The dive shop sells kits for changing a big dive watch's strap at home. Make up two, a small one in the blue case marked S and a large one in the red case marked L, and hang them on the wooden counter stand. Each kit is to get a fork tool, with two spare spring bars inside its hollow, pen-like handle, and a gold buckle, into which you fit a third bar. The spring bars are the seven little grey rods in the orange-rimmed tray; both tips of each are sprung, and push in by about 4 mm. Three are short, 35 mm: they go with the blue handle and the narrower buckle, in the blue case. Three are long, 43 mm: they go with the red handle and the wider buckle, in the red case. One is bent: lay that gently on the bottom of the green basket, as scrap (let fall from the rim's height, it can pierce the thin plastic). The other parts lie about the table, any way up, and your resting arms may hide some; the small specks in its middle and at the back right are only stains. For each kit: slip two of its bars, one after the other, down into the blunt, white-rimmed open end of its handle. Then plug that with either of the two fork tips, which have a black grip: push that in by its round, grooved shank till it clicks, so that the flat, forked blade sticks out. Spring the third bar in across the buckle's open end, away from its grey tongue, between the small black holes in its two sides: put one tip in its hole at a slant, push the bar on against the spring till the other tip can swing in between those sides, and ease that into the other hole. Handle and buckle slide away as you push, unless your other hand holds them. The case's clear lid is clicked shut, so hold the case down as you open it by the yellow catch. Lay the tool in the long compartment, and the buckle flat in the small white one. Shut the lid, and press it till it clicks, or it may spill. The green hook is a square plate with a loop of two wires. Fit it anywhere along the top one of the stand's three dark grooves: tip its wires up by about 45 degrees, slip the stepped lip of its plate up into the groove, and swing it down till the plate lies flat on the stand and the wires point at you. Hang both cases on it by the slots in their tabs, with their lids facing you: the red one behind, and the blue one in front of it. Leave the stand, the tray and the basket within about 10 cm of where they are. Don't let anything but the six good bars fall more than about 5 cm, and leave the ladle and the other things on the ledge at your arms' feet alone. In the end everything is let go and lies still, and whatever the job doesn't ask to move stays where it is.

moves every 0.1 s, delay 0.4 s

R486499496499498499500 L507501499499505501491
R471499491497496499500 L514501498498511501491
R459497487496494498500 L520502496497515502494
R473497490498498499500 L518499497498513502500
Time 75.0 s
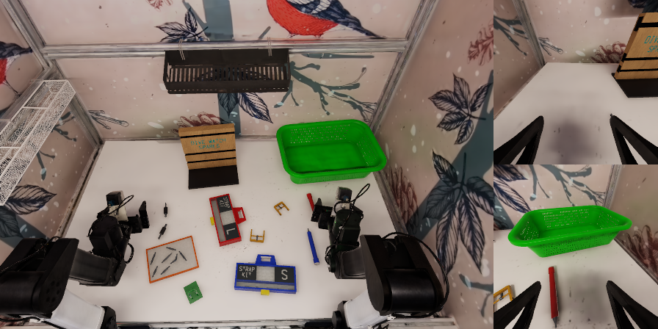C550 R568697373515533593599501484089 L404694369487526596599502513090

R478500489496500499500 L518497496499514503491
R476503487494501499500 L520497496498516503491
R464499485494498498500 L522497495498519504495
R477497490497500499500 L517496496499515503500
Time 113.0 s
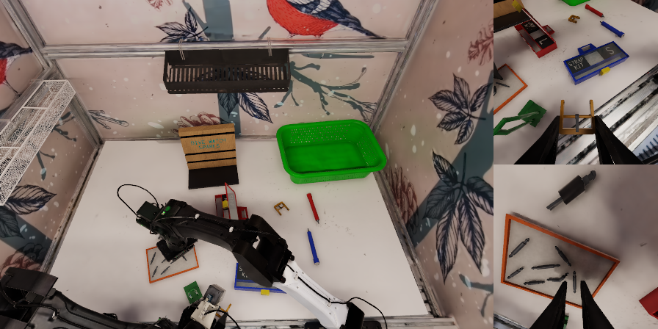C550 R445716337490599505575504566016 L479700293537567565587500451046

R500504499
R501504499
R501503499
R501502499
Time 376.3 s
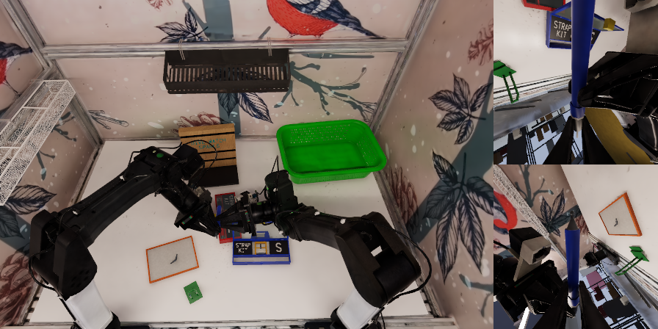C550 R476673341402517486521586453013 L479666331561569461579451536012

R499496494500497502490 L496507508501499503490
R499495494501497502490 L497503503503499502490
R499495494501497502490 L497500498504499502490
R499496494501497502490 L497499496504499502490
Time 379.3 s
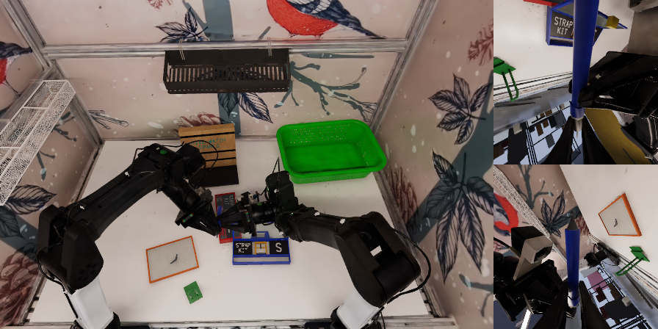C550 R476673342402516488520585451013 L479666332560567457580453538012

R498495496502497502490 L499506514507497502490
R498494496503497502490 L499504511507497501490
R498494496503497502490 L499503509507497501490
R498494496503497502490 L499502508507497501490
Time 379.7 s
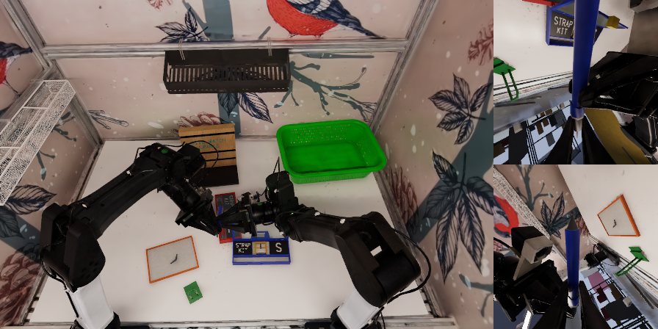C550 R476674342402517488521584450013 L479667332560567456580453538012

R498495496503497502490 L500501505507497501490
R498495496502497501490 L500500502507498502490
R498495496502497501490 L500499501506498502490
R498495496502497501490 L499499501505498502490
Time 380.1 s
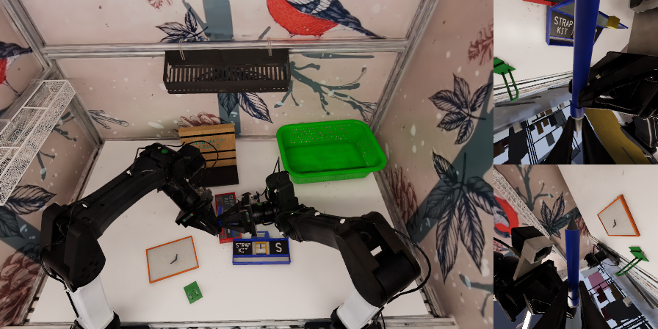C550 R476674342402517488521584451013 L479667332561567457579453538012

R498495496502497501490 L499499502505499501490
R499495496502497501490 L499499502505499500490
R499495496502497501490 L499499502505499500490
R498495496502497501490 L499500502505499501490
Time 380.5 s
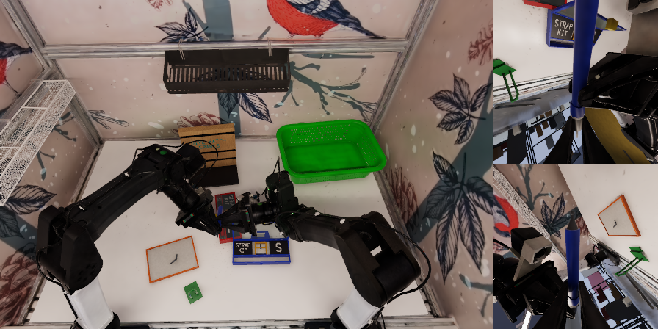C550 R476674342402517488521585451013 L479667332560569459580453538012

R498495496502497501490 L499499502505499501490
R498495496502497501490 L499499502504499501490
R498495496502497501490 L499500502505499501490
R498493494502496502490 L498501504505499501490
R497491492503495502490 L498503506505498501490
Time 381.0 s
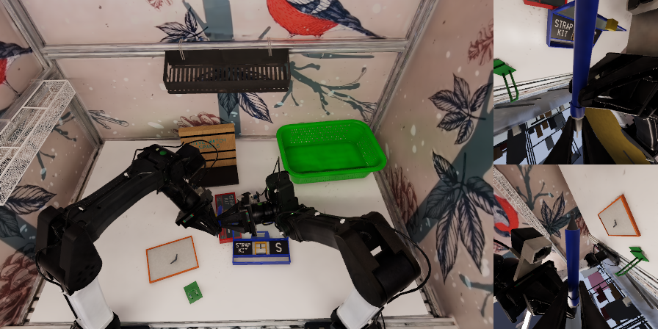C550 R476674341402517487521585451013 L479667331560569459580453538012

R497490491503495502490 L498504508505498502490
R496489489503494503490 L497506510505498502490
R496487487503493503490 L497508512505498502490
R496486486504493504490 L497509513505497502490
R495484484504492504490 L496511515505497503490
R495482482504491505490 L496512518505497503490
R495481481504491505490 L496513519505496503490
R495479480505490505490 L495515522506496503490
R495478478505490506490 L495517524506496503490
R494477477505489506490 L495519526506496504490
R494476476506488507490 L494521528507495504490
R494474474507488507490 L494524531508495505490
R494473473507487507490 L494525532508495505490
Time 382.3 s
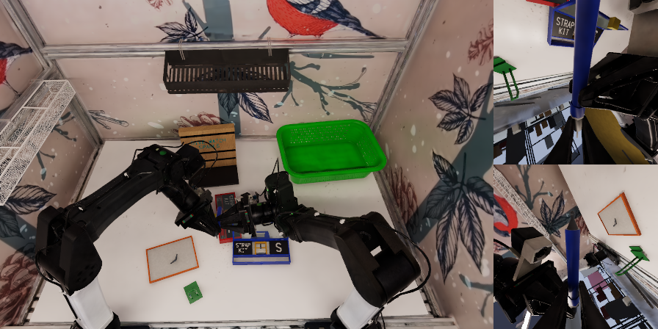C550 R476673341402517487521584451013 L479666331560568458580454539012

R494471472508487508490 L493527535509495506490
R494470470508486508490 L493529537509494506490
R494468469509485509490 L492529538510494506490
R493466467509484510490 L491531541511494507490
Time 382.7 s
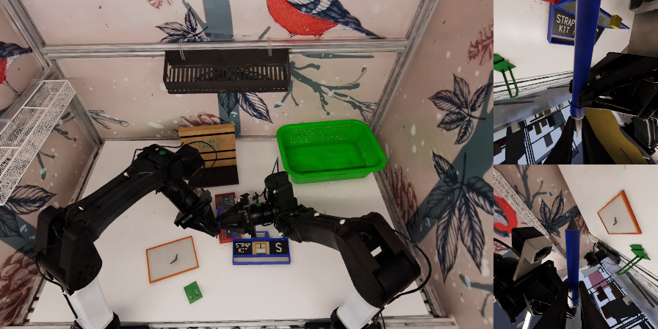C550 R475673340402517486521584450012 L479666330560567457579454540012

R493464465510483510490 L491533543511493508490
R493463464510482511490 L490534544511493508490
R493461462511482512490 L490536546512493508490
R492458460512481512490 L489537548512492509490
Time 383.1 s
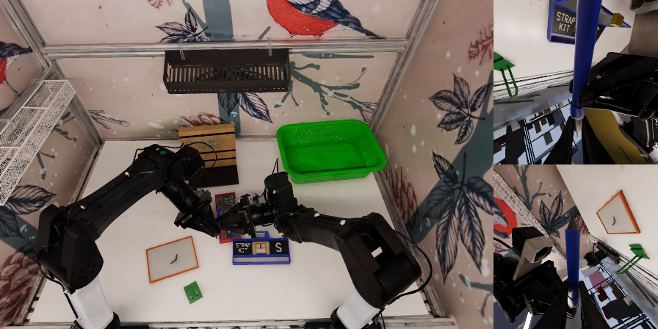C550 R475674340402517487522583449012 L479666330561566456579454540012

R492457459512480513490 L489538549513492509490
R492456459513479513490 L489537550514492510490
R500500500500500500490 L500500500500500500490
hold
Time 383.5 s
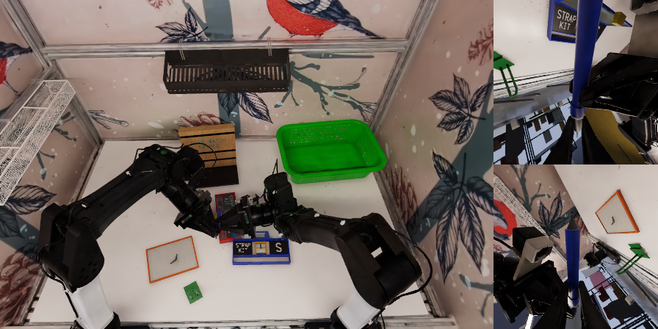C550 R475674340402518487522582447013 L479667330561565454579455541012

R499498498 L499501502
R499498498 L499502503
R499498498 L499502503500499501517
R499498498 L499502503500499501517
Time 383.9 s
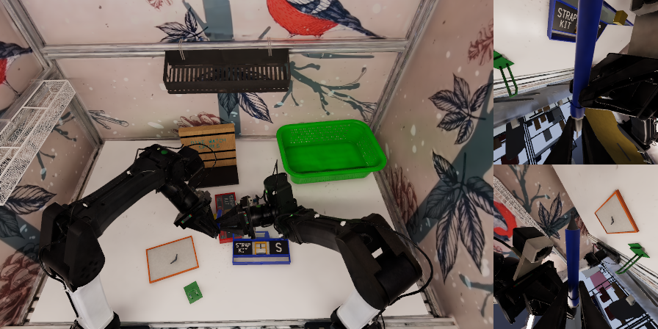C550 R475674340403518488522581446012 L479667330561564454579455541012

R499498498 L499502502500499501514
R500499507502503500490 L500500497
R501500511503505499490 L502499494497501501500
R501499511503505499490 L502499494
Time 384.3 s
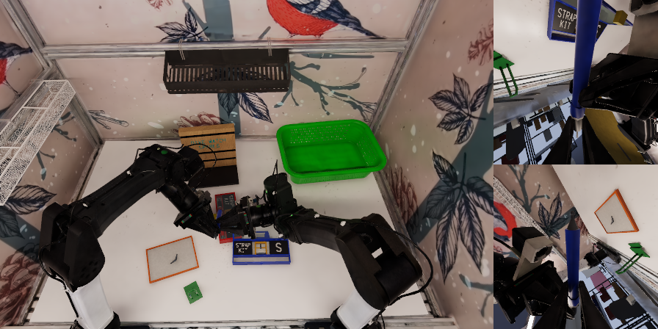C550 R475674337403517483524581446013 L478667332561565456579454541026

R501499511502505499490 L494485489
R501499510502505499490 L485471484
R501499510501505499490 L481474477502502500500
R501499508501504499490 L480481469507503500500
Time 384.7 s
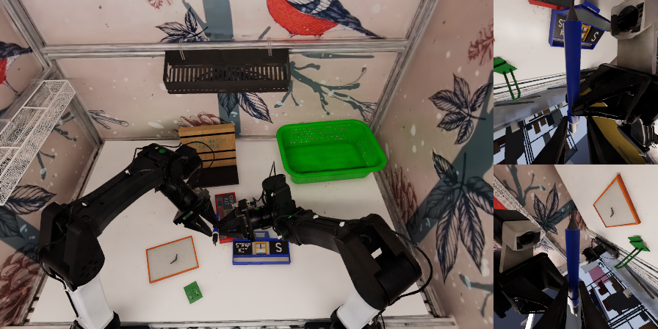C550 R475674336403517482524581447013 L478668333561566456579454541026

R500499506501503499490 L483487471507503500500
R500499504 L484492473507504500500
R500499503 L488496479507503500500
L488500478507504500500
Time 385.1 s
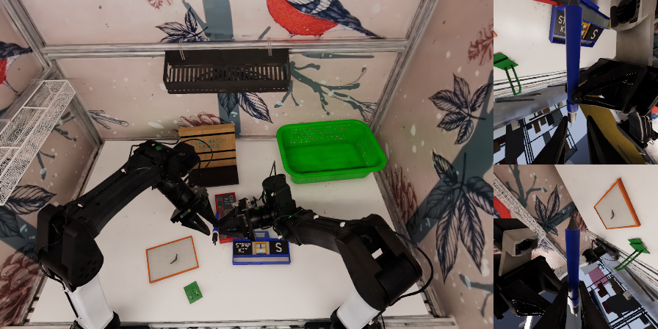C550 R475674337403517484523582448013 L475663330561567458579453540026

L489497479507504500500
L491495481507504500500
L493497483505503500500
L495500488502503500500
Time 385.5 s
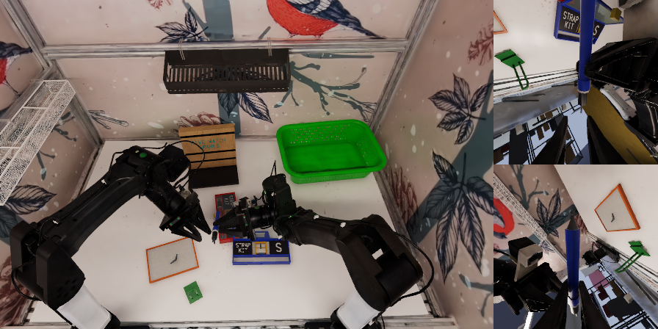C550 R474674338403518486523582448013 L471662325560570462579451536026

L497500493
L499500497
L499500497500502500500
L499500497
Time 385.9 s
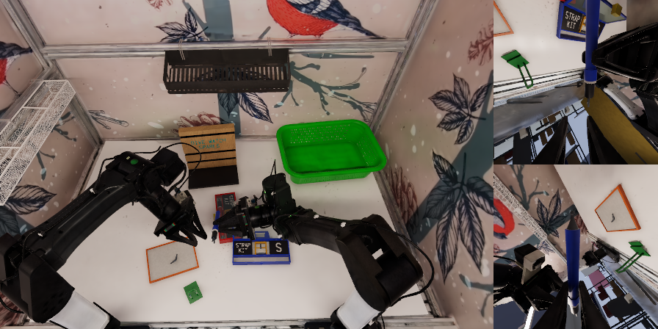C550 R474674338403518486523582448013 L470661323560572465580449532026

L499499496
L499498496
L499498496
L498498496
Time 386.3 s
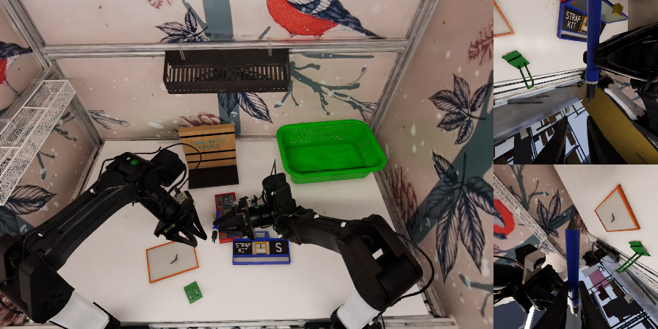C550 R474674338403518486523582448013 L470661323560572465580450532026

L499498497
L499498497
L499498497
L499498498
L499498498
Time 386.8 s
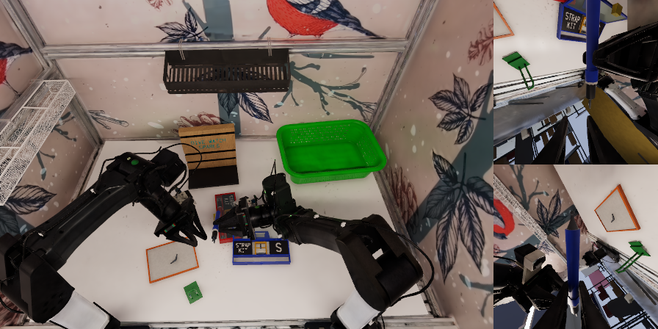C550 R474674338403518486523582448013 L470662323559572465580449531026

L500499499
hold
hold
hold
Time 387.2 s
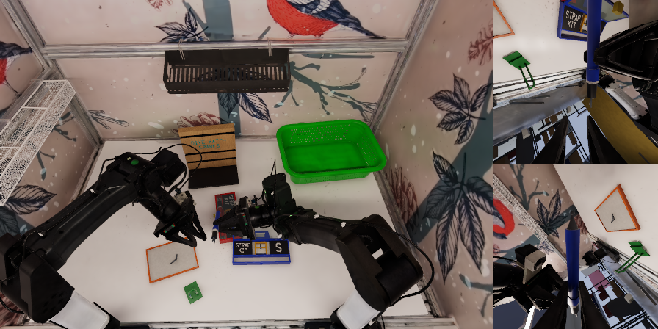C550 R474674338403518486523582448013 L470661322559572464581449531026

hold
R504500498505494498490 L498502497506504501500
R508500497510489496490 L497505494512509503500
R511501496514484494490 L495508491517514504500
R513507491514481492490 L493511491519516506500
R515516485512480490490 L491515492520516507500
R517525480509479488490 L490518492520516507500
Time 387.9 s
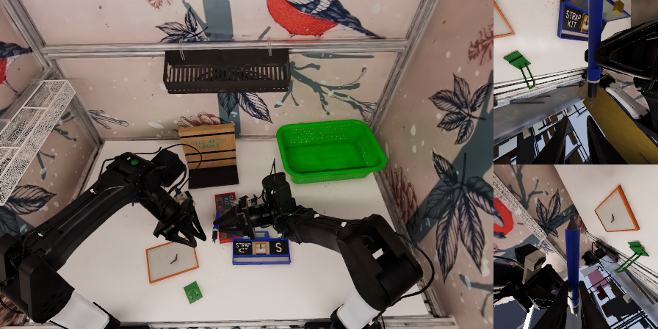C550 R475672339403520484525584453013 L469661322558574465582449527026

R520528478508479487490 L490518493521516507500
R521525477508479487490 L490517494522516507500
R522523478509479487490 L490516495522516507500
R522523478510479486490 L490516496522516507500
